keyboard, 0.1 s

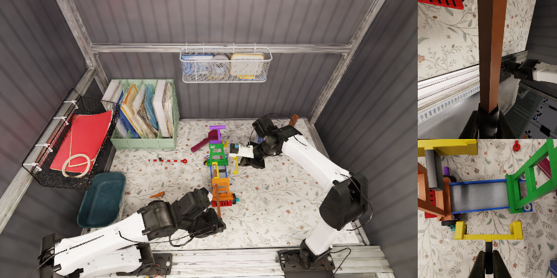R 143 711 442, -48 87 8, 4 -7 100, 7. L 36 697 185, 70 71 5, 71 -71 4, 17. Camera 894, 0 78 63, 100 0 0

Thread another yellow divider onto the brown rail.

R> a2 f2 w2 x7 L> x17
